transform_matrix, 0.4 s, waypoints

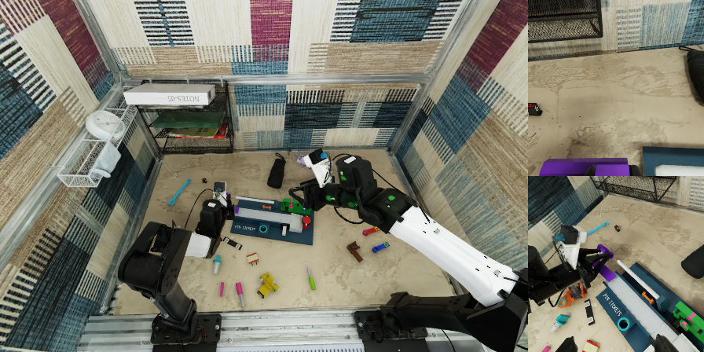R 297 -32 304, 53 70 -48, 63 -70 -33, 52. L 413 211 102, 94 -13 -32, -14 -99 -2, 18. Camera -109 69 863, 63 0 -78, -2 -100 -1
right matrix: 0.568 0.633 0.526 0.297 0.135 -0.702 0.700 -0.032 0.812 -0.326 -0.483 0.304; gripper: 0.052
left matrix: 0.315 -0.140 0.939 0.413 -0.061 -0.990 -0.127 0.211 0.947 -0.017 -0.320 0.102; gripper: 0.018

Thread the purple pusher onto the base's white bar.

right matrix: 0.567 0.634 0.526 0.297 0.135 -0.701 0.700 -0.032 0.813 -0.326 -0.483 0.304; gripper: 0.053
left matrix: 0.260 -0.177 0.949 0.417 -0.044 -0.984 -0.171 0.197 0.965 0.003 -0.263 0.107; gripper: 0.012
